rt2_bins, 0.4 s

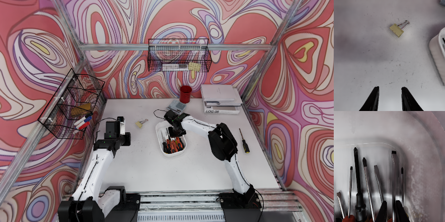R 386 3 30, 24 4 -97, 18 -98 1, 12. L 296 296 164, 63 -1 -78, -1 -100 1, 30. Camera -129 68 898, 64 -1 -77, -1 -100 0

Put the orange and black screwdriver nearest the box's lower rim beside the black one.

0 128 127 128 128 128 128 255 128 128 128 128 128 128 171
